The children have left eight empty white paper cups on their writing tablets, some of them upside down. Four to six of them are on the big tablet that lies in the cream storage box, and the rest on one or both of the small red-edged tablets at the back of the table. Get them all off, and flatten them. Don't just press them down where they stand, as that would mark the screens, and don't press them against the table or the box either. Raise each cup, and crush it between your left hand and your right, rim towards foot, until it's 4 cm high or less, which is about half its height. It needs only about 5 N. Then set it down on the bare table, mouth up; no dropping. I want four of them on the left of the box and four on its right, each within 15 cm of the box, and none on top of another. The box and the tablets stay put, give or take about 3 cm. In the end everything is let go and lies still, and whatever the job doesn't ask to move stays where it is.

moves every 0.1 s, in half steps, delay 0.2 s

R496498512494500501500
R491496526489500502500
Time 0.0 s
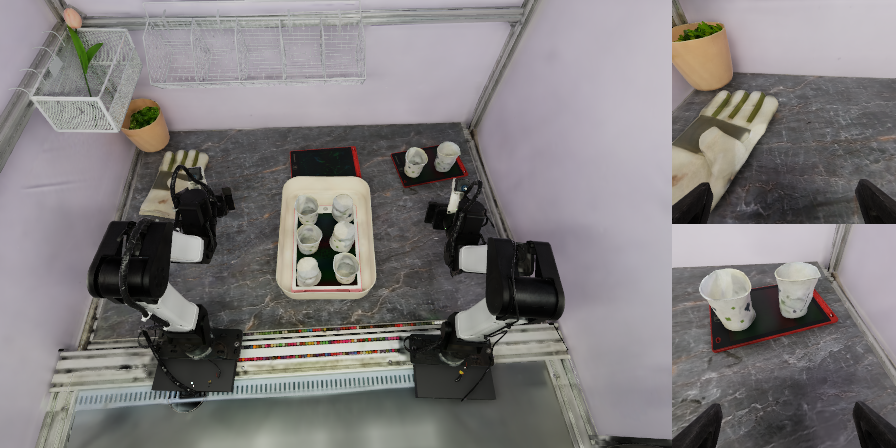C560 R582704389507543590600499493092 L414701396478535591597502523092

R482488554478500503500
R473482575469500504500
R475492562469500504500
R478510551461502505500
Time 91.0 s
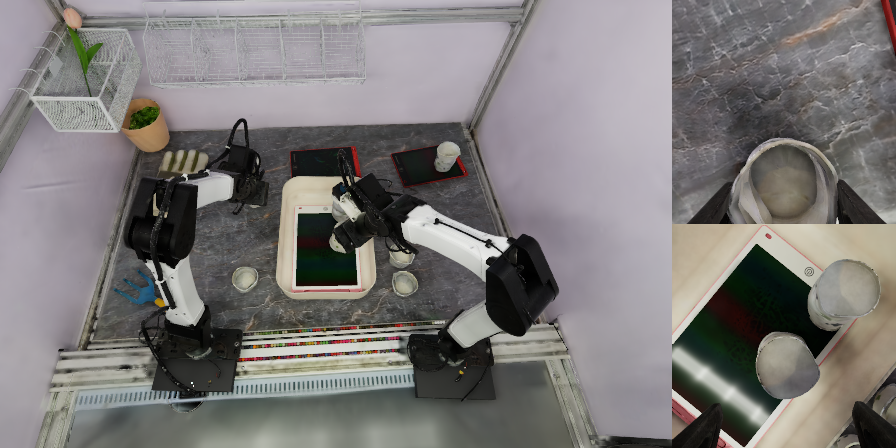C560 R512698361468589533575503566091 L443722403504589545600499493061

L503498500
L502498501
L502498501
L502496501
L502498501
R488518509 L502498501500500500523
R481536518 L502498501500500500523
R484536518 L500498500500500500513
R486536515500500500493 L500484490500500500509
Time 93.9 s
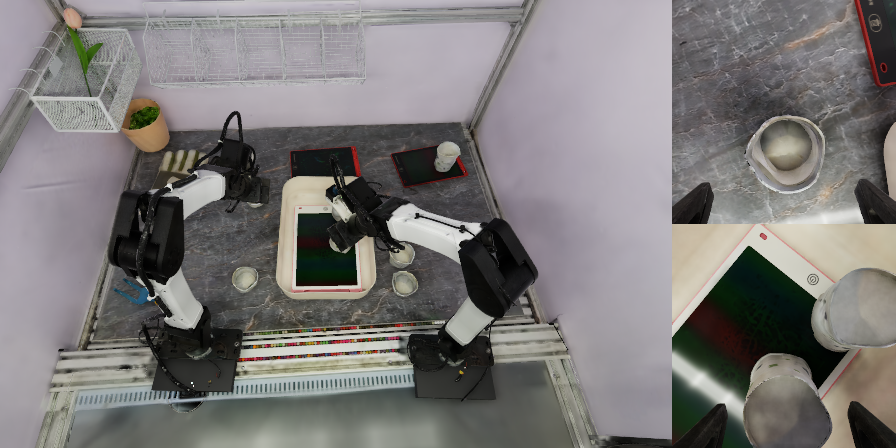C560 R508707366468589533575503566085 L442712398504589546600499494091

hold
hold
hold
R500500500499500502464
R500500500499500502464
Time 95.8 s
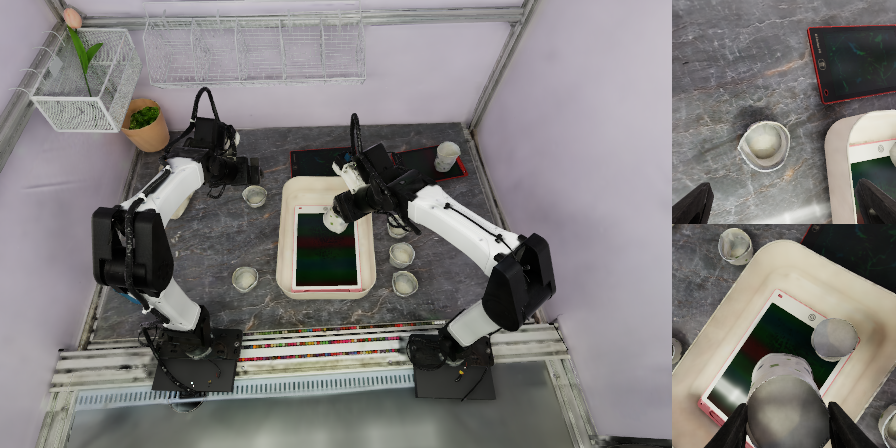C560 R507677369450580533578526557056 L444691398529584547595470496091

R498464499478516551490 L556466482496500446500
R493474502482516554490 L556470482497500445500
R487474510485516556504 L555468487500498444500
R485466519489516557500 L554466491502498444500
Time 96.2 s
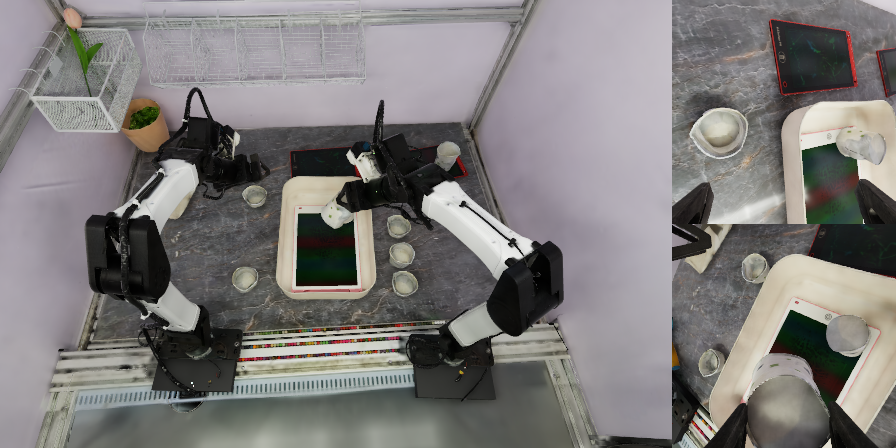C560 R509675369437573528576549543056 L452687393548576543585448498091

R485458523492516560500 L555462494502498444500
R485454523494516561490 L557456498504498445500
R486452525497518560490 L557454498505500444500
R486450525497518560504 L558452496505500444500
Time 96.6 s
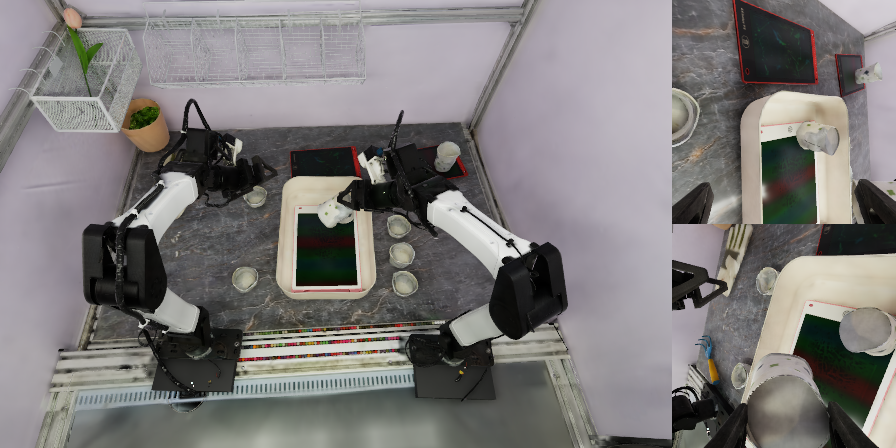C560 R508677371425559528565570527056 L459685390564564543570428503091

R488446529498518562500 L559452495505500444500
R490444530498518562500 L561448496507500445500
R491442531499518560490 L558444496508500443500
R491444531499518560490 L555442497508500443500
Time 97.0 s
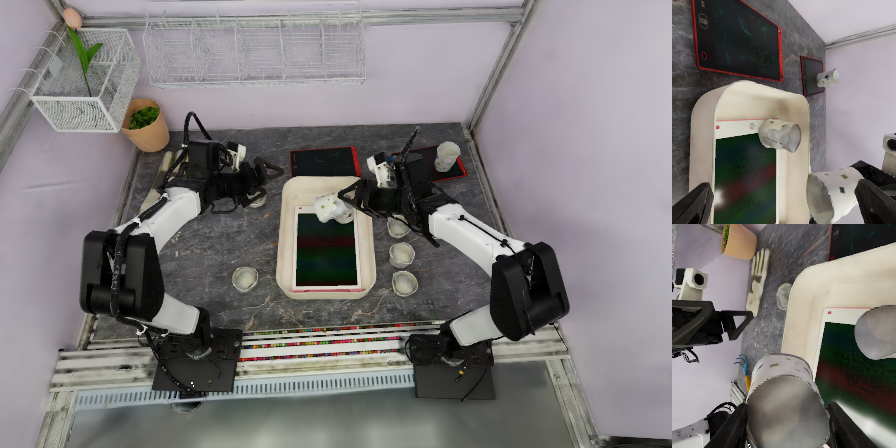C560 R508679374416542533548587513056 L467683387576547544550414506091

R493452532498520559504 L555438497511500443500
R496458532495520559500 L555436497511500443500
R498456526500514543500 L540440503513500457500
R501450526504512538490 L537448508512500464500
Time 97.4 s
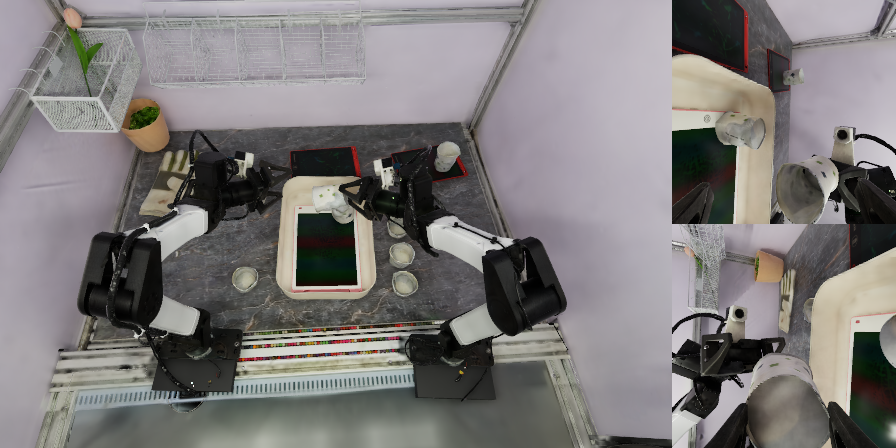C560 R507679377411521541523597500056 L476679384586525545524403508091

R502448524507512533490 L534460511510500470500
R504464521505512529504 L534476508507500475500
R505474519505512524500 L530484507504498478500
R505474516505510519490 L520484510506496482500
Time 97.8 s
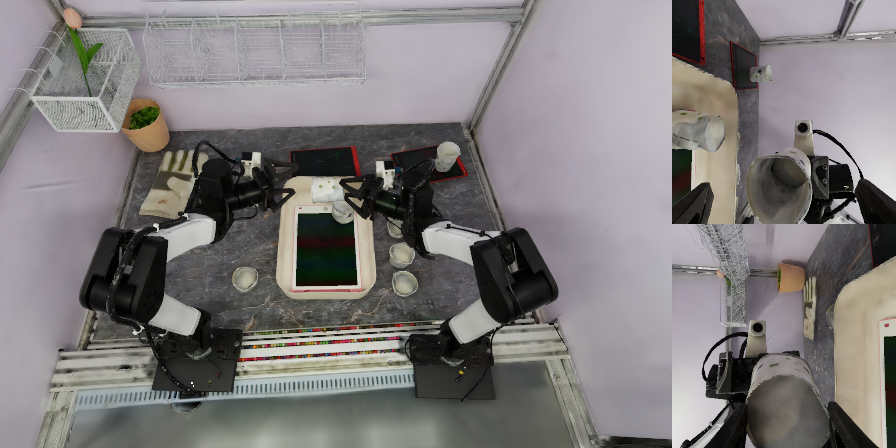C560 R507676379411510544510599498056 L481674383588513545512401506091

R505472516508510516490 L516486512507496485500
R505474514506510515504 L516490512505496486500
R505480514506510512500 L517492511504496488500
R503484512504508511500 L518496509504496488500
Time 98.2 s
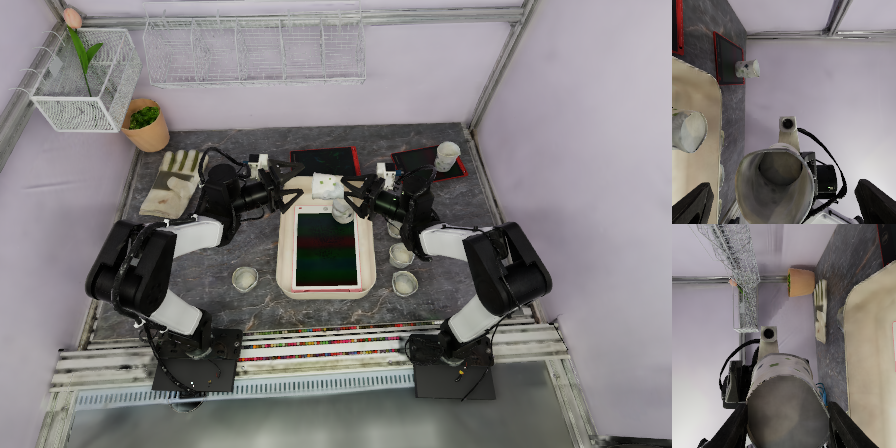C560 R507675380412504547502600496056 L485673383589506545504400506091

R504484511506508509490 L510496510504496491500
R504486508505506506490 L504498511505496494500
R504484508506506505504 L499498512505496496500
R502486507508504503500 L500500510504496498500
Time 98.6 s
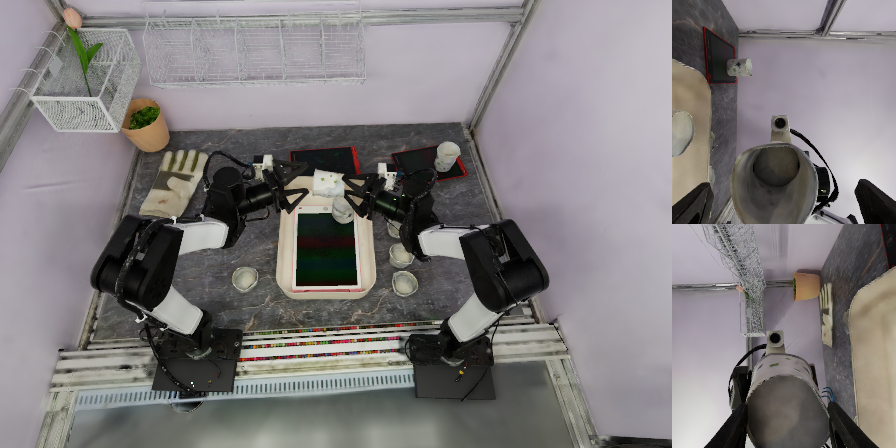C560 R508674381413501548499600495056 L487672383589503545500400506091

R502488507506504502500 L501502508
R501492506504502501490 L501504508
R500496503 L502504507
R499498502503500500504 L501502506
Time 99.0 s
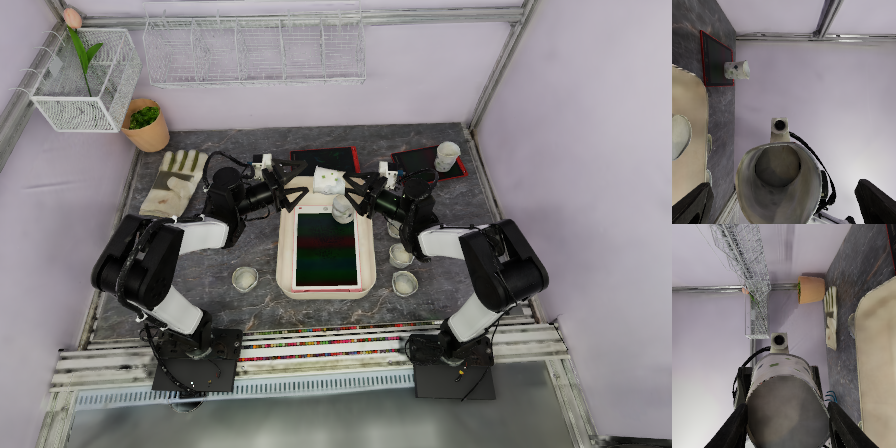C560 R508673382413499550497600497056 L487672384589502546500400505091

hold
hold
R500498500501500498490
hold
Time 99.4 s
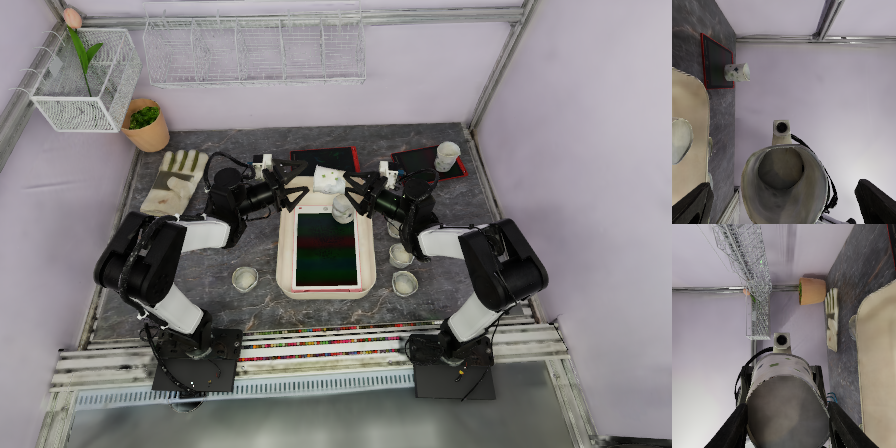C560 R508673382414499550497600498056 L487672385588502547500400504091

R500498500501500498504
L501500498
L500500497
R494498498500500500490 L506502495
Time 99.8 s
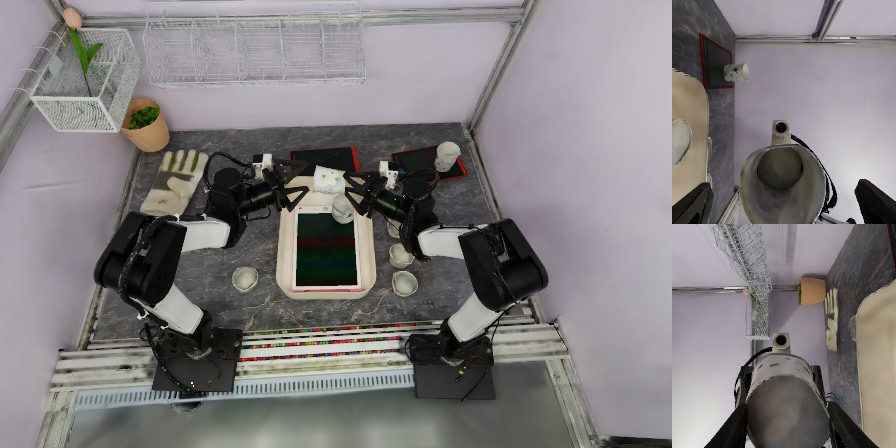C560 R508673382414499550497600498056 L487672385588501547499400504091

R488498496 L512502491
R485498493500500500504 L516502489
R479498491 L514502491
R479498491 L513502493
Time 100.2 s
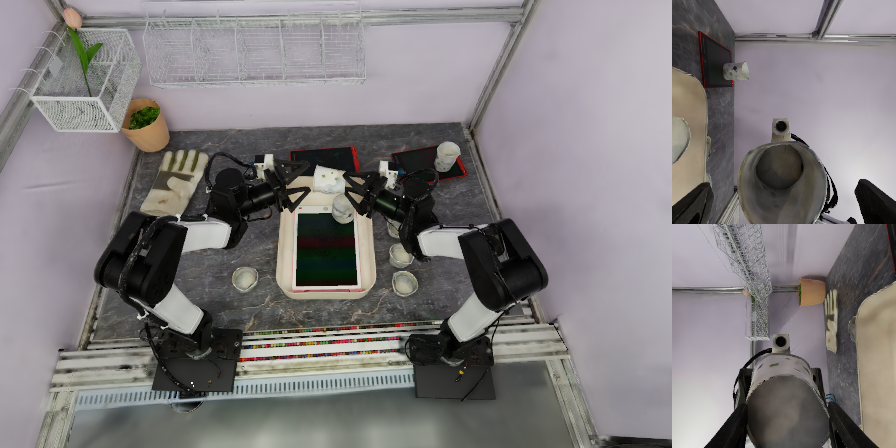C560 R507673382414499551497600498056 L489672384589501546499400504091

R482498494500500500490 L510502493
R490498497 L505502494
R494498501500502500504
hold
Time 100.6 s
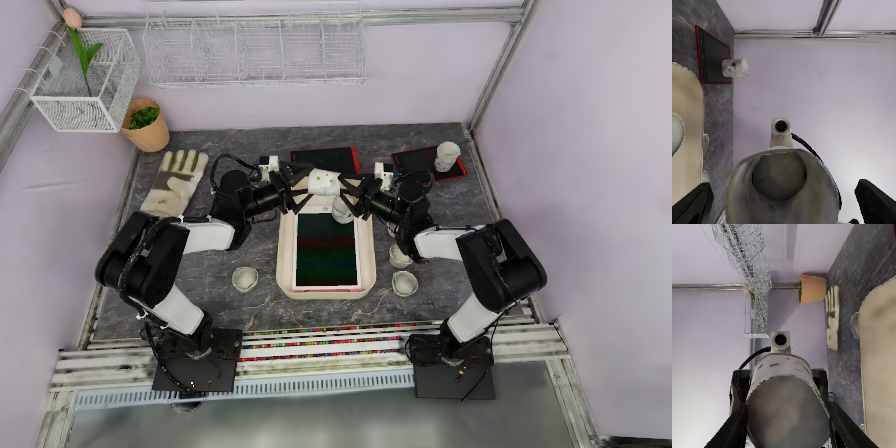C560 R505673380414499550498600498056 L491672383589502546500400504091

hold
R496498499500498500490
R497498498
R498498499500498500504 L498496499
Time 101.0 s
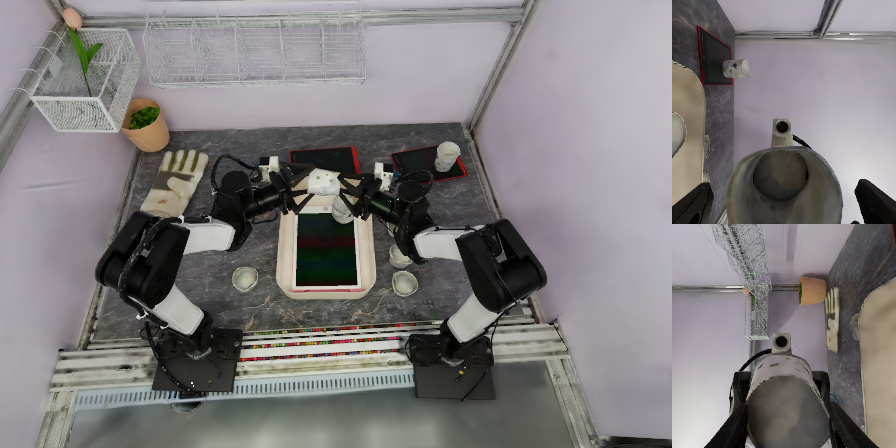C560 R505673381414499551498600499056 L491673383588502547500400505091

L500494500
L500494500
R498500499500498500490 L500494500
L500494500
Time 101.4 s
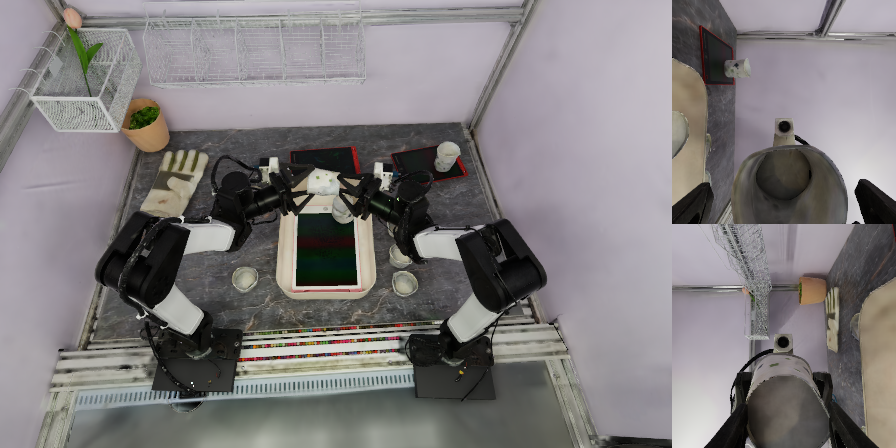C560 R505673381414499551498600499056 L491673382588502547500400505091

R498500499499500502504 L500494500
hold
hold
R500502500498500499490
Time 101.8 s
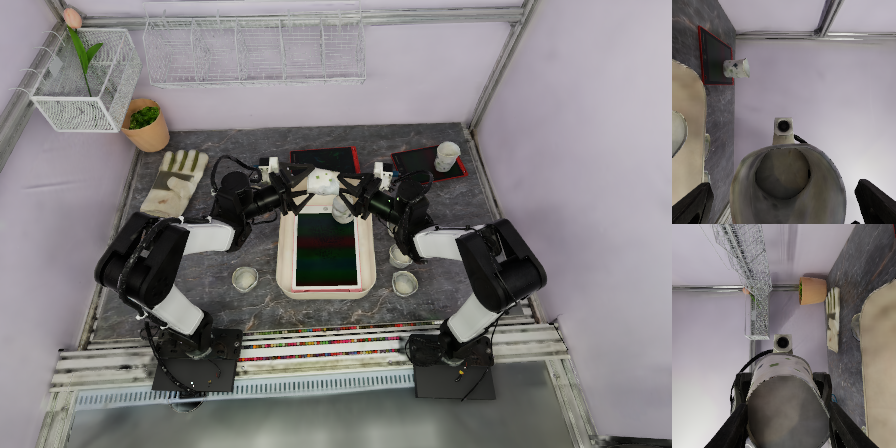C560 R504673381414499551498600499056 L491673382588502547500400504091

hold
R500500500500500500504 L500500500501502498466
L500498500501502498466
L500500500501500498483
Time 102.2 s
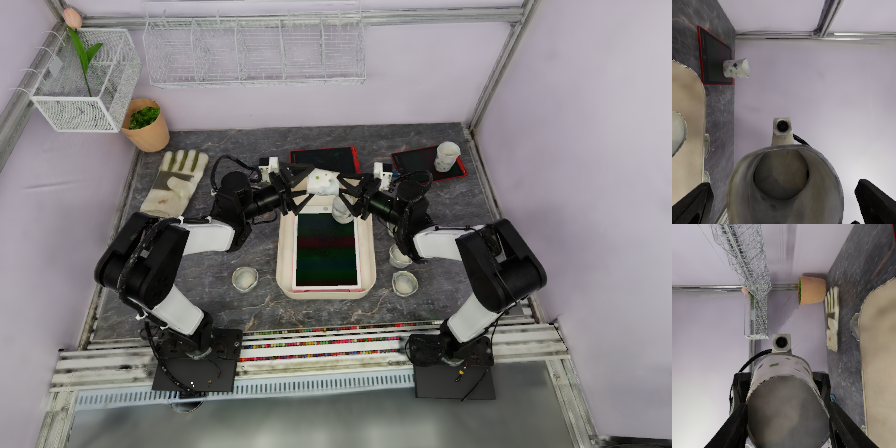C560 R504673381414499551498600499056 L491673382588502547500400504068

R500502500497500500490
hold
R500502500497500500504
R491502496 L508500496
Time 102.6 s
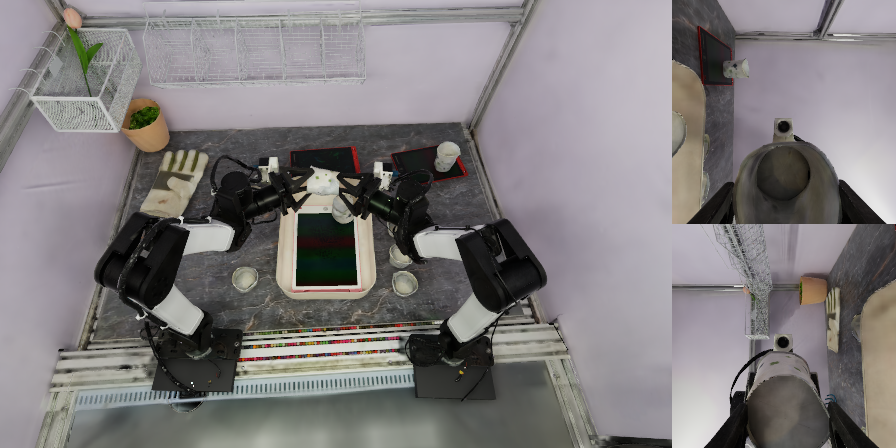C560 R504672381414498551498600499056 L491673382588502547499400505061

R485502493 L515500494
R480502490497500500490 L522500491
R477502487 L527500488
R472504484497496500504 L532500481502506501500
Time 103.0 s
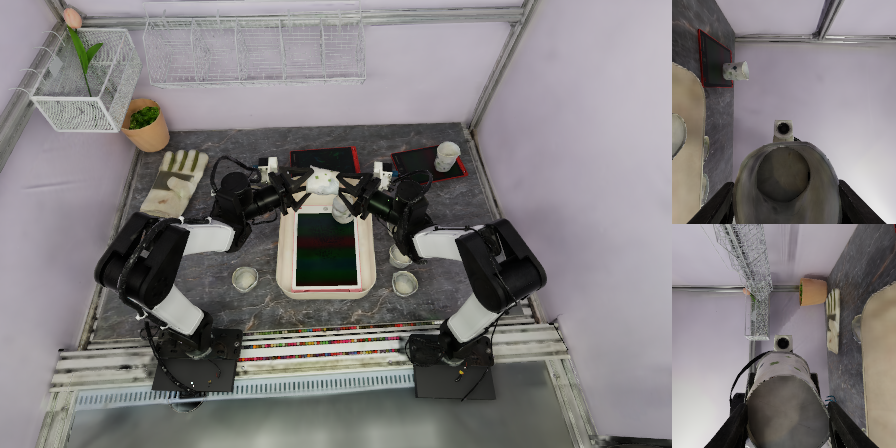C560 R504672381415498553498600500056 L490672383587501550499400504061

R469504481 L535500477502508501500
R467502480497494500500 L537500475502510501500
R469504481497492500490 L533500477502510501500
R475504483497492500490 L527500481502510501500
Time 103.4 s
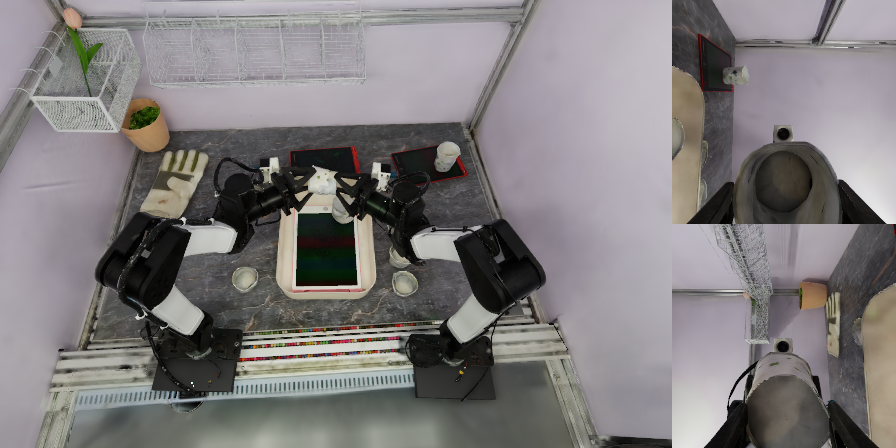C560 R502672381416498554498600500056 L492672383586501551499400504061

R479504484497492500504 L523500483502510501500
R479502484497492500500 L523500483502510501500
R479504484497490500500 L523500483502510501500
R479504484497490500490 L522500481502510501500
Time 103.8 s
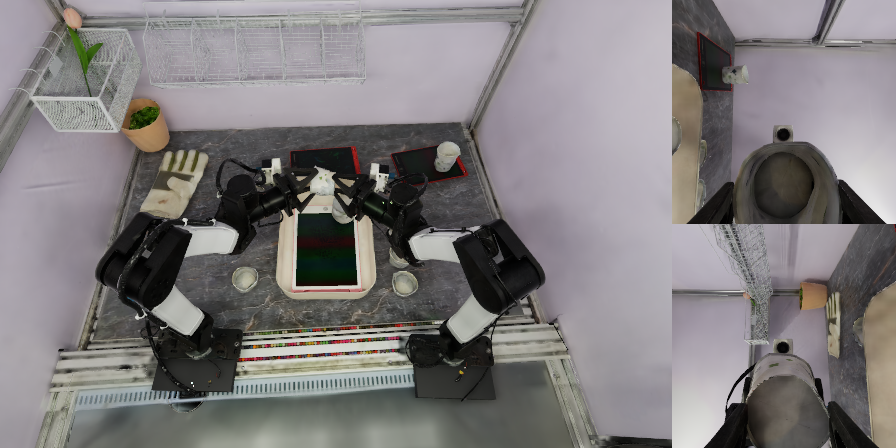C560 R502672380416498555498600500056 L493672383586501551499400504061

R481504485497490500490 L521500483502510501500
R484504488497492500504 L515500487502510501500
R488504489497492500500 L511500488502508501500
R493502492497494500500 L509500492502508501500
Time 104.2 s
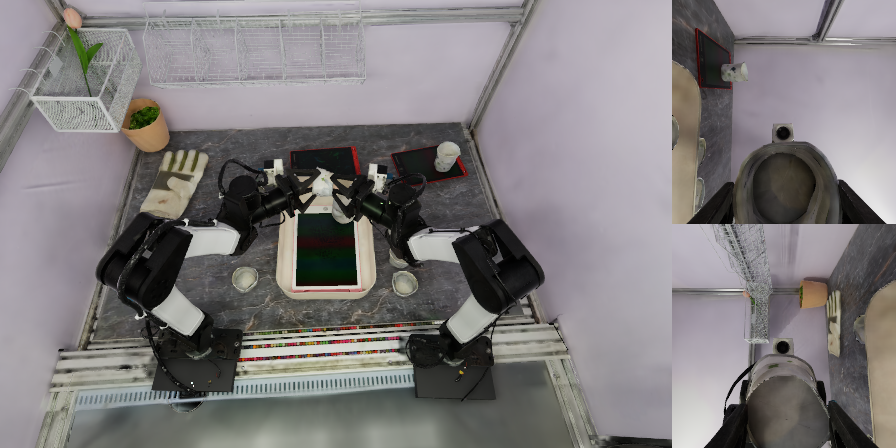C560 R500672380416498554498600500056 L495672381586501550499400504061

R495502494497494500490 L506500495502506501500
R495502494 L505500496
R498502496500496500504 L504500498
hold
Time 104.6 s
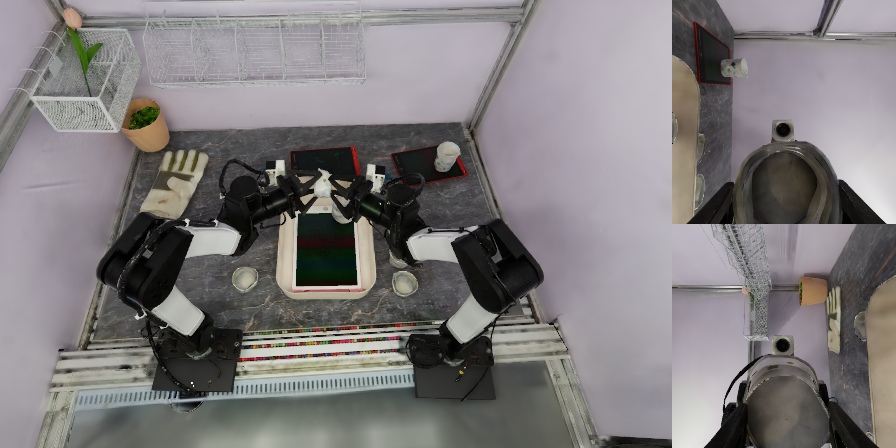C560 R499673379415499552498600499056 L496673380588501548499400504061

hold
R507500498500498500524 L486498502
R514500498500498500524 L472498501
R537500501502502494517 L445508503500500510500
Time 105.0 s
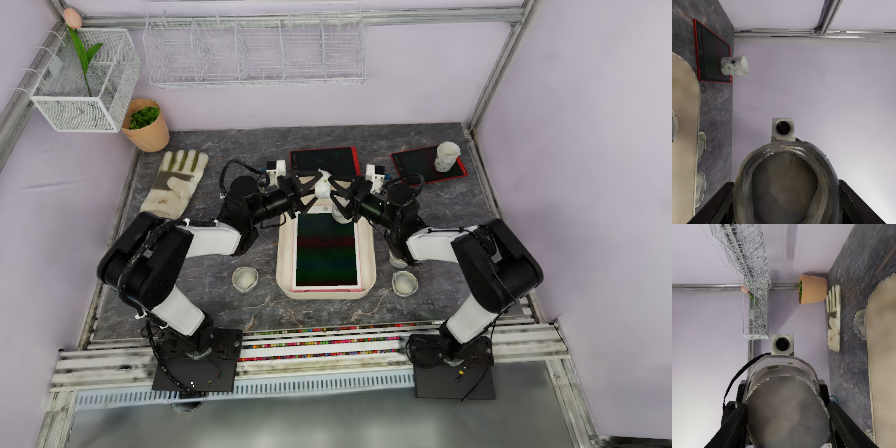C560 R499673378414499551497600497065 L496672380588501547499400503061

R561496509507506490500 L421522508494494521500
R571500519510512477500 L403534514495488534500
R573506526514514465500 L405548513493484545500
R556516525515514454500 L414570510489486554500
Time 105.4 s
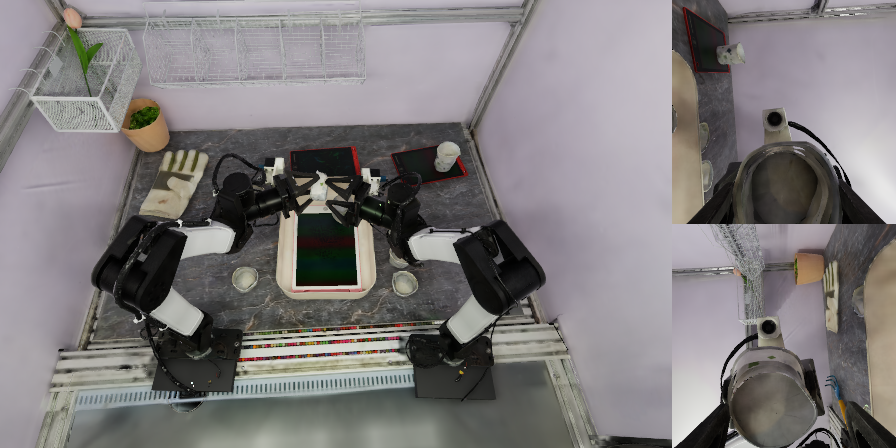C560 R500673375410502543500600494081 L490670378591503540505400496061

R545522530516512447500 L416578511488484559500
R540524533518512441505 L413576514488484562500
R543530533517512438505 L410578509488482562500
R544536531517514435505 L408578505489482564500
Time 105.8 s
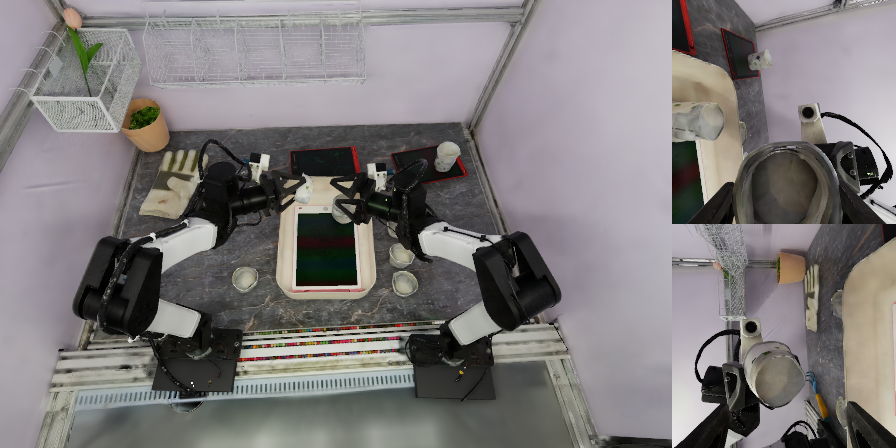C560 R502674375410518539519598497084 L482675378589523540528404492061

R547538531518514433500 L403580502490482566500
R549538532519514432500 L398580502492480567500
R547534531521512430500 L395578503493480568500
R550538530519510429500 L394574500492478570500
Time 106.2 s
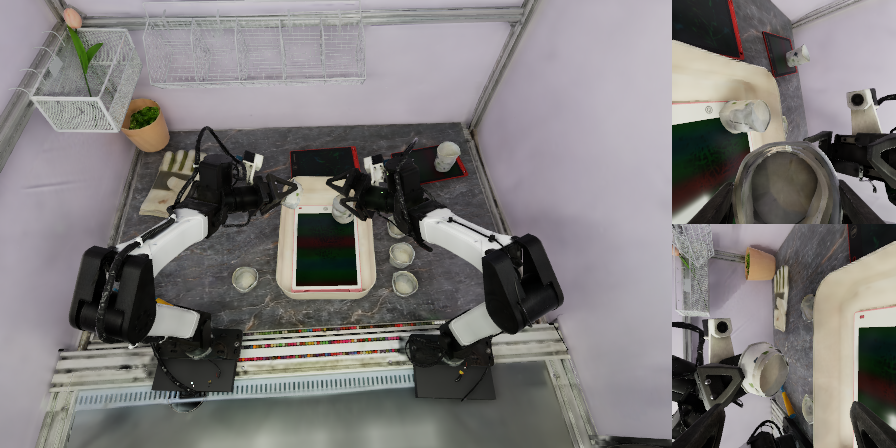C560 R502676377416538538542591501088 L475682378581543539551415489061

R551544532517510428500 L393570499494478571500
R555556534514510425500 L388568498494478571500
R557560534514510425500 L384566497497478570500
R559560535515510424500 L382564496497478570500
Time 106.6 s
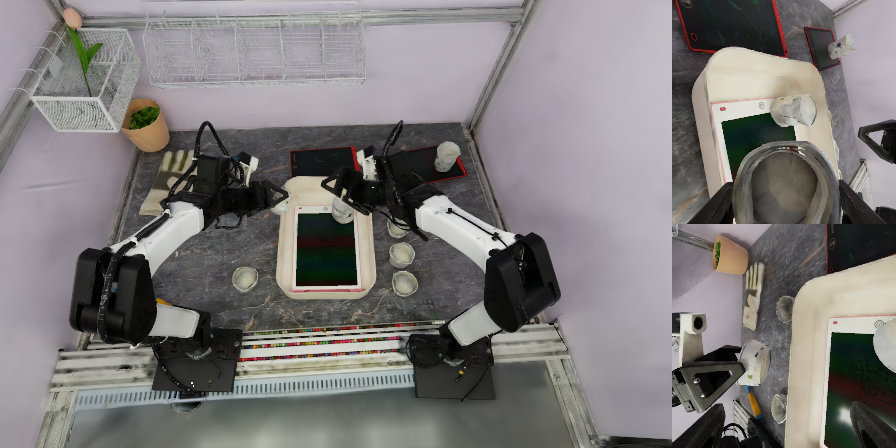C560 R501678377426556537563577508088 L467689377567562541572432486061

R560560533517508425500 L381562495495480572500
R562558535517508425500 L381558495497478573500
R565558537518508423500 L380558496498478572500
R565554540520506425500 L393574499498478572500
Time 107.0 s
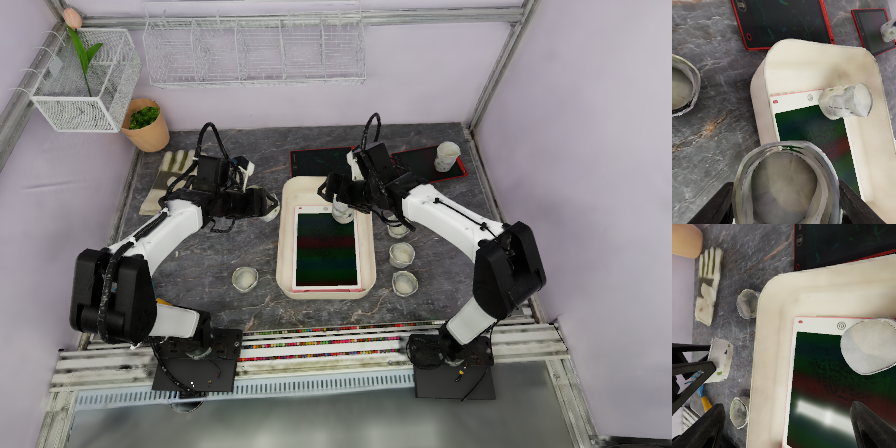C560 R500685378443573537581557512088 L457696377549576543587454483061

R565550540520506425500 L406590501497478573500
R566540538518506433500 L423604502494478564500
R566530538518506441500 L430600502494478551500
R566522535516508449500 L432578506497476540500
